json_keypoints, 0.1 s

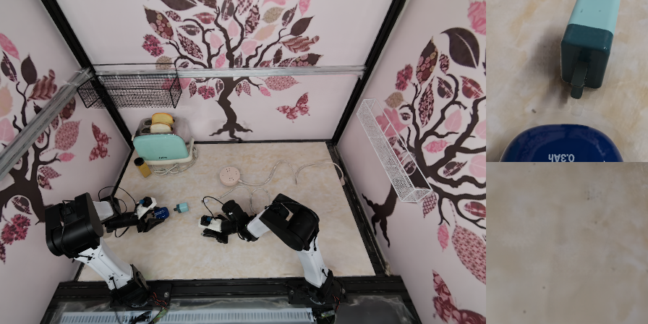R 215 101 14, -1 87 -50, 100 1 0, 8. L 296 312 24, 41 -73 -54, -87 -49 0, 56. Camera -123 -56 869, 64 0 -77, -2 -100 -1
{"right": {"points": [216.0, -3.0, 73.5, 200.8, 100.8, 13.6, 229.2, 101.0, 13.5]}, "left": {"points": [246.5, 399.4, 89.4, 262.5, 293.2, 23.8, 329.0, 330.3, 24.1]}}

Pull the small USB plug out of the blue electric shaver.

{"right": {"points": [216.0, -3.0, 73.5, 205.0, 100.8, 13.6, 225.0, 101.0, 13.5]}, "left": {"points": [246.9, 404.2, 83.1, 283.6, 308.9, 17.7, 314.1, 327.0, 18.0]}}
